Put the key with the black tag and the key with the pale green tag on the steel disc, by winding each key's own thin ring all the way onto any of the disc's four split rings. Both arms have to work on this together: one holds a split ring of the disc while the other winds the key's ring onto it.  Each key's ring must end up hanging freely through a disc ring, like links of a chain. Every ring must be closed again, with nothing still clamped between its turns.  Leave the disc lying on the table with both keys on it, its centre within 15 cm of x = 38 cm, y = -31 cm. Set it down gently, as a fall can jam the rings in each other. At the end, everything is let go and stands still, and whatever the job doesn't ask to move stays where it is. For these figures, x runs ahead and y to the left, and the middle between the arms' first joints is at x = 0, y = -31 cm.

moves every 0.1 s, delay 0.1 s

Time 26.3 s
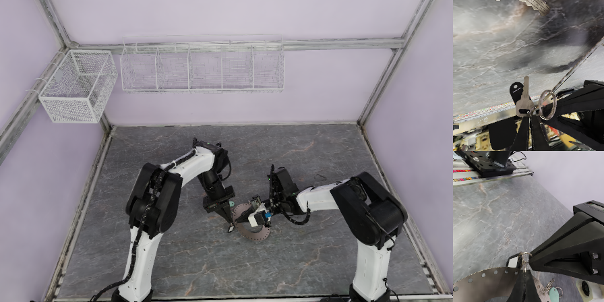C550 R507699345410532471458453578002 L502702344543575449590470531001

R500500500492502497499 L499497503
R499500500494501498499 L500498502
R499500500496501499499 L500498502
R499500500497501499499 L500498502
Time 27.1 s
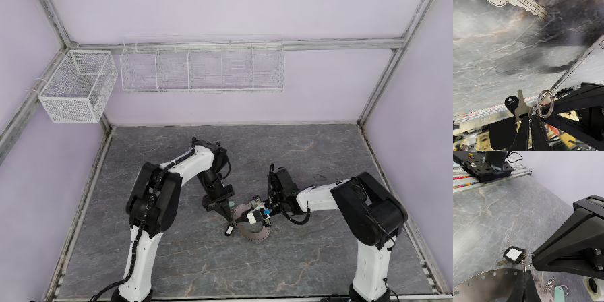C550 R507699345410532471459458581002 L502702344543575449590470531001

hold
R500501500496501499499 L497499499507498502499
R500501500494502498499 L494500499514496504499
R499500500494502498499 L494499498513496504499
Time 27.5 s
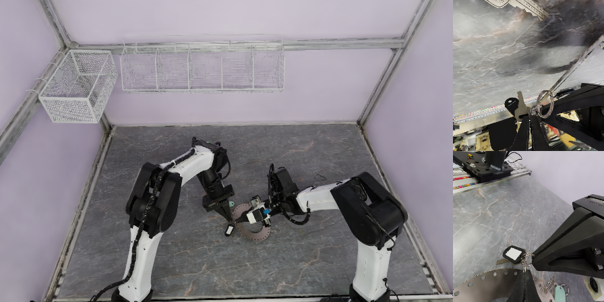C550 R506699344410532470459461582002 L501702344544577453589468531001

R500500501493502498499 L494498500517495506499
R501500502492503498499 L495500503519493508499
R501501502491504498499 L496499500522492508499
R502500503490504497499 L495499502525492510499
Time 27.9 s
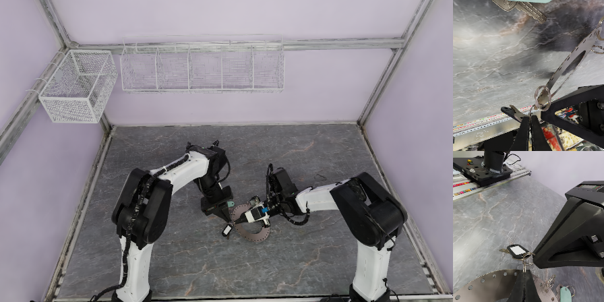C550 R506699344410532469459468586002 L500701343542585469589467530001

R502500504489505497499 L496499503525491510499
R502501505489505497499 L496500504525490510499
R502501505489505497499 L496500505525489510499
R502501505490505497499 L496500505526489509499
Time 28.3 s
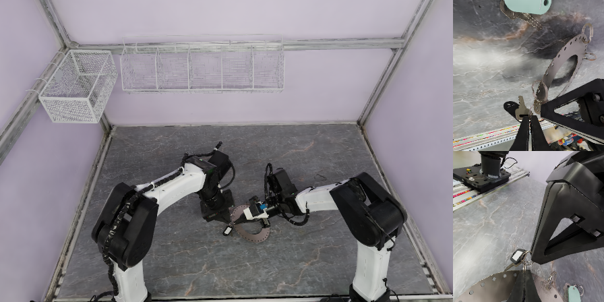C550 R506699343410531469461478589002 L500700343537592488590467529001

R502501506493504498499 L496501506520491507499
R502501507496503499499 L496501507514493505499
R503501507499503500499 L496502508508495504499
R503501507 L496501508507496503499
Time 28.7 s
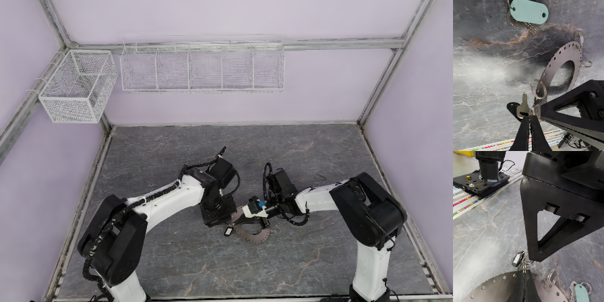C550 R506699343410531468462485591002 L500700343534594499590468529001

R502501507 L497501507507497502499
R503501507 L497501507507497502499
R503501507 L497500506506498502499
R502501506 L496500505505498502499
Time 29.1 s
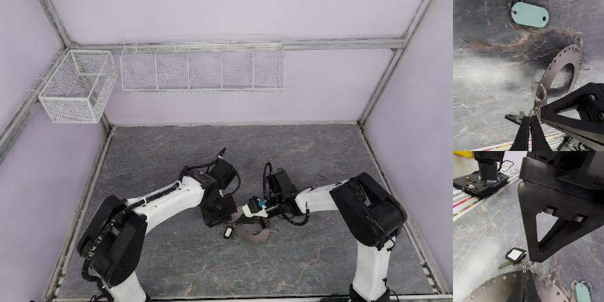C550 R506699343410531469463485592002 L500700344534594503590467530001

R502501504 L496501503503499502499
R501502502 L496501501
R501502501 L496502500
R501502500 L496502499
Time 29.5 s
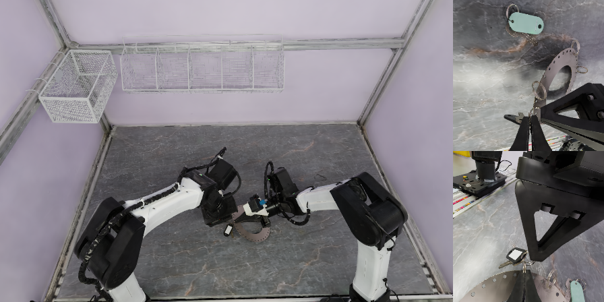C550 R506699344410530470464484592002 L500700345533594507589466529001

R501502500 L496502499
R501502500 L497502498
R501502500 L497502498
L497502498
L497502498
L497502498
L497502498
L497502498
L497501498
L498501498
L498501498
L498501498
L498502498
L498501498
L498501498
L498501498
L498501498
L498501499
R500501500494502498499 L500501500502498502499
R500500500488504496499 L501502500505496503499
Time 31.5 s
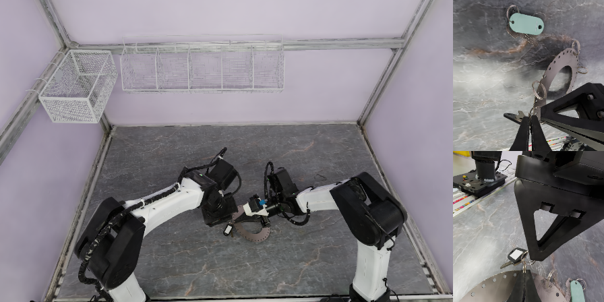C550 R506699344410531470464484592002 L500700345533594507590467529001

R500500500482506494499 L501501500508495504499
R500499500479507493499 L500501500509495504499
R499498501478508493499 L499499502510495503499
R499497502478508494499 L499499502511495502499
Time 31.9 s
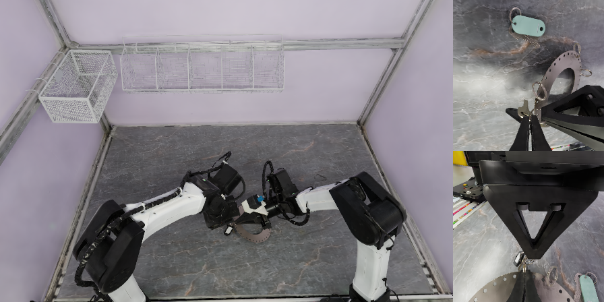C550 R507700344410531470470506595002 L500701344528595516591469529001

R499497502478508494499 L499499502511494502499
R499497502478508494499 L499499502511494503499
R499497502478508494499 L499499503511494503499
R499497502478508494499 L498500502511494503499
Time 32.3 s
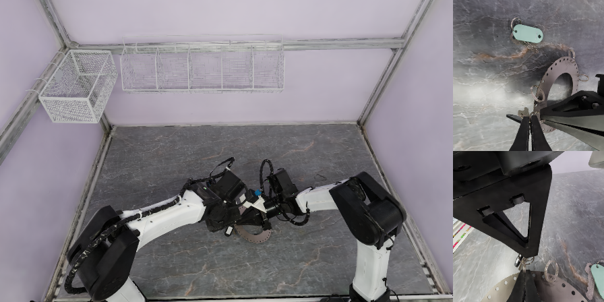C550 R507701344410530470477525594002 L500700344524594526591469529001

R498496502484506496499 L498500503508496502499
R498496502490504498499 L498499503506497501499
R498496503495502499499 L498500503503497500499
R499496503 L498500502503498500499
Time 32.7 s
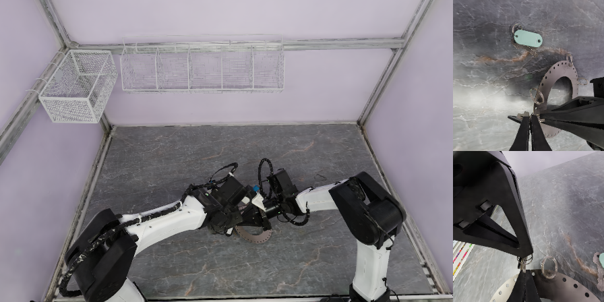C550 R507702343409530470483539591002 L500700344522592531590468529001

R499496503 L498500502502498500499
R498495503 L498499502502498500499
R498495503 L498499502
R498495503 L498499502
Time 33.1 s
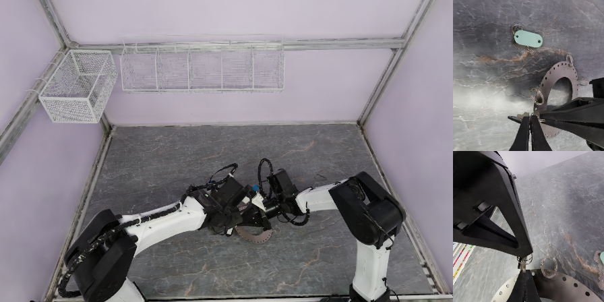C550 R507702343409530470483540590002 L500700345523592532590468529001

R498495503 L499499502
R499496501
R499497501
R500498501
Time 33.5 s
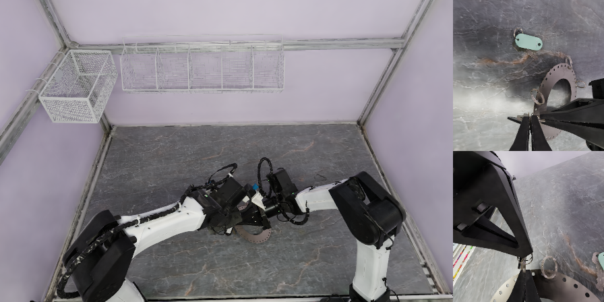C550 R507701344409530470483540590002 L500700345522592533590468530001

R500498501
R500498500
R499498500
R499498500
R500498500
R500498501
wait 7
R500498500494502499499 L501501500502499501499
R500498500488505497499 L501502501504499501499
R500499500482506495499 L502503502506498502499
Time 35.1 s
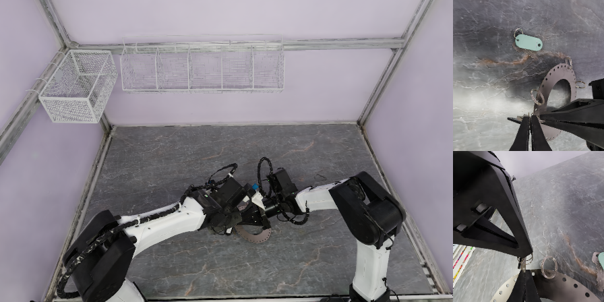C550 R507701344409530470485543589002 L500700345521591535590468530001

R500499499478507494499 L503503503507498501499
R500499499477508493499 L503503503508497501499
R500499499476508493499 L503503503508497501499
R500499499482506495499 L503502502506498500499
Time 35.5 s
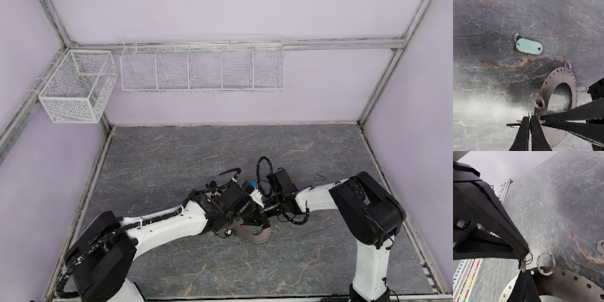C550 R507701344409530471494561579002 L500700346517590541590469529001

R500499499489504497499 L502501503504498499499
R500499499494502498499 L502501502503499498499
R500499500497501499499 L503501502
L503501501
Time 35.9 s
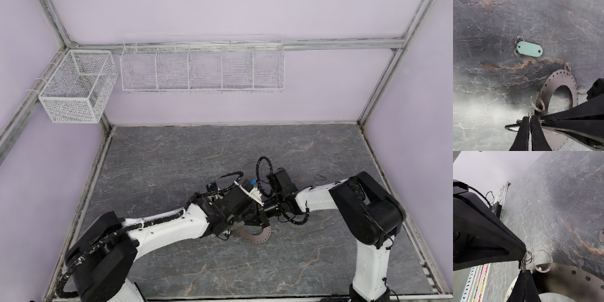C550 R507702344409530471499568573002 L500701346516589543590469529001

R500498500 L502499501
R500498500 L502499501
R500498500 L502498501
R500498500 L502498501
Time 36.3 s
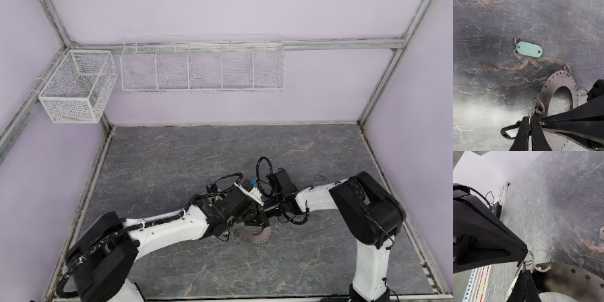C550 R507702344409530471500569572002 L500701346517588544590468529001

R500498500 L502498500
R500498500 L502498501
R500498500 L501498501
R499498500 L501498500
R499498500
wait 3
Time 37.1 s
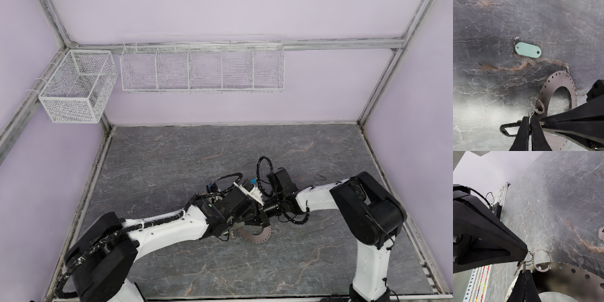C550 R507701344409530471500569572002 L500701346517588545590468529001

hold
L501499500499500500514
L502499499499500500508
L502499499499500500505
L502499498
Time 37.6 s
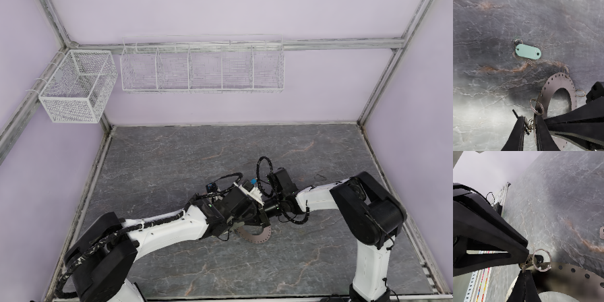C550 R508701343409530471500570572002 L500700347516587546590467530008

L502499498
L502499498
L503499498
L502500498
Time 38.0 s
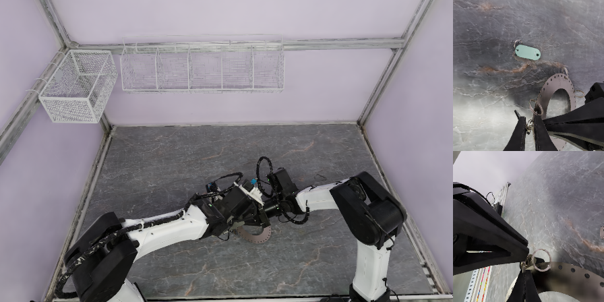C550 R508701343409530471500570572002 L500700347517587546590467530008

L500502497
L499504497
L500503497
L500503498
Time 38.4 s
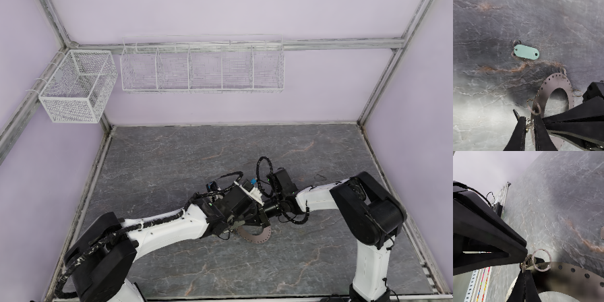C550 R507701343409530471500570572002 L500700346517588545590467530008

L500502499
L500502500
hold
hold
